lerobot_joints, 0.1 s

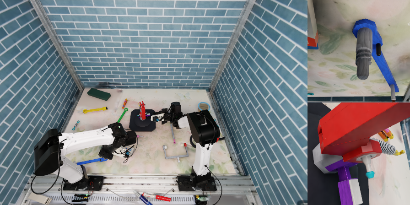R joints 15 112 51 31 -44 -78, 410 -73 81, 42 83 -37, 65 1 76, 15. L joints -59 89 61 -87 -21 34, 134 198 117, 10 52 -85, -99 14 -3, 40. Camera -151 -63 861, 65 -1 -76, 0 -100 1
{"right_j1.pos": 14.9, "right_j2.pos": 112.0, "right_j3.pos": 50.5, "right_j4.pos": 30.6, "right_j5.pos": -44.0, "right_j6.pos": -77.5, "right_grip.pos": 16, "left_j1.pos": -58.6, "left_j2.pos": 88.6, "left_j3.pos": 60.7, "left_j4.pos": -87.3, "left_j5.pos": -21.0, "left_j6.pos": 34.2, "left_grip.pos": 44}

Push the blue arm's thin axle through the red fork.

{"right_j1.pos": 14.9, "right_j2.pos": 112.0, "right_j3.pos": 50.5, "right_j4.pos": 30.6, "right_j5.pos": -44.0, "right_j6.pos": -77.5, "right_grip.pos": 16, "left_j1.pos": -58.6, "left_j2.pos": 89.4, "left_j3.pos": 60.1, "left_j4.pos": -90.3, "left_j5.pos": -21.4, "left_j6.pos": 34.1, "left_grip.pos": 44}
